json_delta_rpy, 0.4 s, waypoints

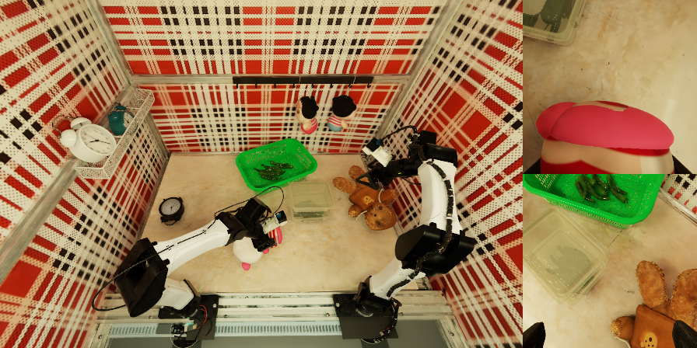R 372 -327 293, 46 48 -75, 71 -70 -1, 94. L 216 19 115, 18 -56 -81, -95 -32 1, 73. Camera -118 59 880, 64 -1 -77, -1 -100 1

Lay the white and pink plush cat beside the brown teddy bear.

{"right": {"position": {"x": 0.3, "y": -0.2, "z": 0.3}, "rotation": {"roll": -0.1, "pitch": -0.1, "yaw": 0.0}, "grip": 1.00}, "left": {"position": {"x": -4.2, "y": -169.2, "z": 7.1}, "rotation": {"roll": -5.2, "pitch": -2.1, "yaw": 1.5}, "grip": 0.71}}
